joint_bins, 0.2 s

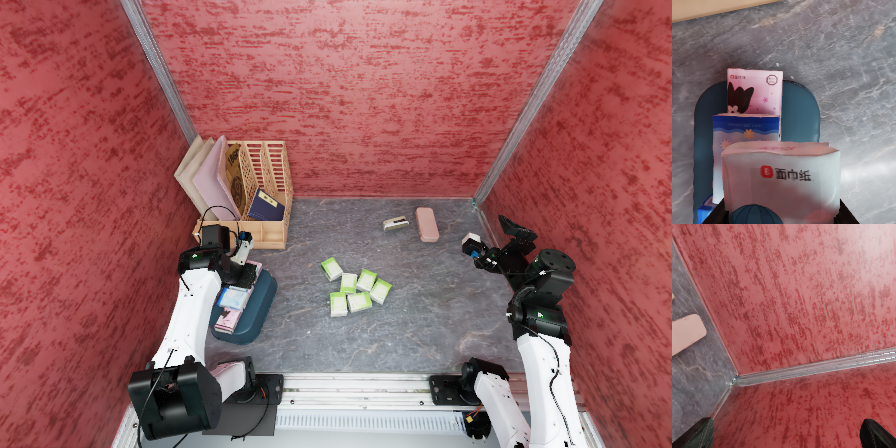R joints -16 42 43 -8 -20 -74, 300 -332 340, 99 6 -11, 13 -29 95, 82. L joints 10 67 59 -59 8 18, 263 325 169, 39 -6 -92, -19 -98 -1, 45. Camera -120 59 879, 63 0 -77, 1 -100 0

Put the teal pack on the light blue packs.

128 128 128 128 128 128 233 148 127 132 120 135 144 114
